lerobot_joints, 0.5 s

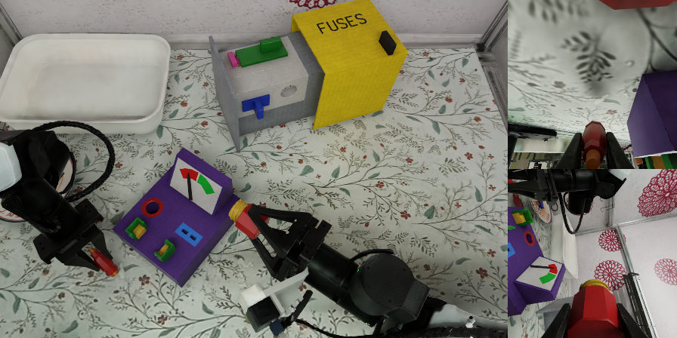R joints 54 75 17 58 0 -78, 211 -2 200, 57 82 3, 14 -13 98, 38. L joints 4 99 60 -73 20 -38, 207 263 57, -31 -36 -88, 70 -71 4, 21. Camera 15 5 708, 49 -1 -87, -1 -100 0
{"right_j1.pos": 54.5, "right_j2.pos": 74.8, "right_j3.pos": 16.5, "right_j4.pos": 58.1, "right_j5.pos": 0.4, "right_j6.pos": -78.0, "right_grip.pos": 40, "left_j1.pos": 4.5, "left_j2.pos": 98.9, "left_j3.pos": 60.1, "left_j4.pos": -72.5, "left_j5.pos": 19.5, "left_j6.pos": -37.7, "left_grip.pos": 22}

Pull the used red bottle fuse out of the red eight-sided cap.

{"right_j1.pos": 54.5, "right_j2.pos": 74.8, "right_j3.pos": 16.5, "right_j4.pos": 58.1, "right_j5.pos": 0.4, "right_j6.pos": -78.0, "right_grip.pos": 0, "left_j1.pos": 5.2, "left_j2.pos": 100.0, "left_j3.pos": 57.2, "left_j4.pos": -67.6, "left_j5.pos": 15.7, "left_j6.pos": -38.1, "left_grip.pos": 0}
